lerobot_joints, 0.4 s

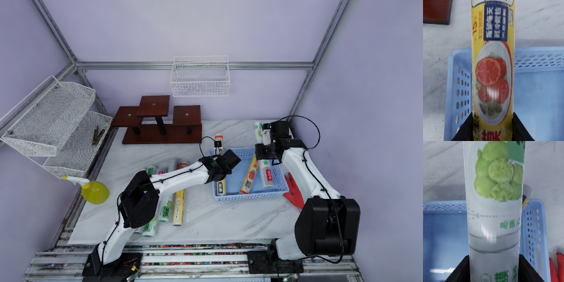R joints -2 88 71 -40 -4 -3, 394 -300 161, 53 5 -84, 5 -100 -3, 46. L joints -56 132 109 -36 -30 -49, 383 -111 84, 66 -9 -75, -2 -99 11, 38. Camera -50 -61 793, 63 -1 -78, -2 -100 0
{"right_j1.pos": -1.9, "right_j2.pos": 87.9, "right_j3.pos": 71.4, "right_j4.pos": -40.4, "right_j5.pos": -3.8, "right_j6.pos": -3.3, "right_grip.pos": 52, "left_j1.pos": -55.9, "left_j2.pos": 131.8, "left_j3.pos": 109.1, "left_j4.pos": -36.1, "left_j5.pos": -29.8, "left_j6.pos": -48.9, "left_grip.pos": 43}

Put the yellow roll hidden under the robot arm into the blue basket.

{"right_j1.pos": -1.3, "right_j2.pos": 86.6, "right_j3.pos": 72.9, "right_j4.pos": -39.4, "right_j5.pos": -3.2, "right_j6.pos": -4.2, "right_grip.pos": 1, "left_j1.pos": -55.5, "left_j2.pos": 130.6, "left_j3.pos": 106.4, "left_j4.pos": -33.1, "left_j5.pos": -30.0, "left_j6.pos": -49.8, "left_grip.pos": 0}
